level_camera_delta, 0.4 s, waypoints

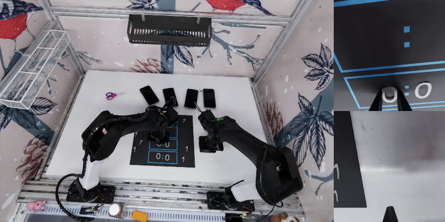R 209 806 310, 0 100 -1, 100 0 -3, 0. L -21 854 369, 0 100 -1, 99 0 -12, 19. Camera 872, 2 83 55, 100 -2 0

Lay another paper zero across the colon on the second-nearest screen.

R500500500500500500500 L501500498500500501497
